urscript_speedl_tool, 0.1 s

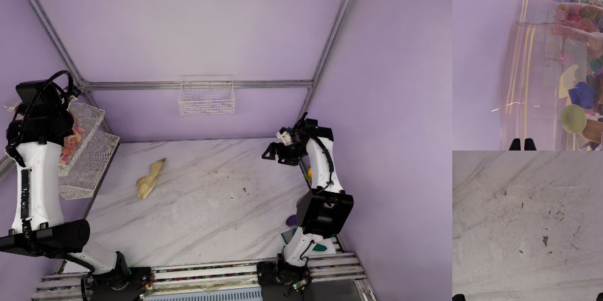R 211 592 499, -52 79 31, 85 50 16, 92. L -574 341 466, -83 22 51, 31 94 10, 2. Camera 842, 2 74 68, 100 -2 0

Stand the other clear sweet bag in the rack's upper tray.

speedl(in_tool([0.000, 0.000, 0.000, 0.00, 0.00, 0.00]), a=5) # right
rq_move(0) # right
speedl(in_tool([0.000, 0.000, 0.000, 0.00, 0.00, 0.00]), a=5) # left
rq_move(255) # left
